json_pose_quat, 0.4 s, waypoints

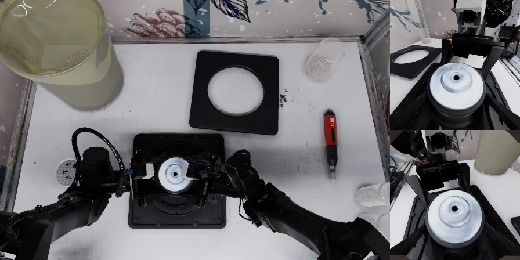R 262 34 88, 21 88 -43, 97 -23 0, 93. L 264 95 85, 14 -96 -25, -99 -15 3, 93. Camera 147 2 848, 31 1 -95, 0 -100 -1
{"right": {"position": [0.262, 0.034, 0.088], "rotation": [0.330, -0.665, -0.524, -0.417], "gripper": 0.093}, "left": {"position": [0.264, 0.095, 0.085], "rotation": [0.408, 0.606, -0.508, 0.456], "gripper": 0.093}}

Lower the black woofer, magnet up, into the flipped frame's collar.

{"right": {"position": [0.259, 0.038, 0.092], "rotation": [0.341, -0.650, -0.526, -0.430], "gripper": 0.057}, "left": {"position": [0.253, 0.093, 0.060], "rotation": [0.413, 0.641, -0.495, 0.416], "gripper": 0.057}}
